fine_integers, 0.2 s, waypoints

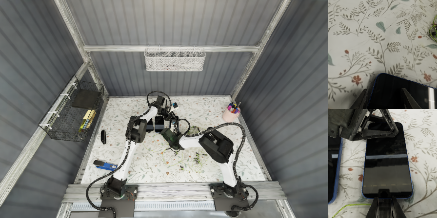R 374 -20 17, 78 -7 -63, -6 -100 3, 18. L 515 -33 20, 7 -78 -63, -97 -20 13, 45. Camera -117 54 894, 63 0 -77, -1 -100 -1
37423,-1962,1736,27820,-676,13300,1777,51533,-3324,2049,18814,-14474,7778,4457

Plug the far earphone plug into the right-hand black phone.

37910,-2272,1743,27701,-951,13463,0,51060,-3719,1662,18823,-14524,7522,4358
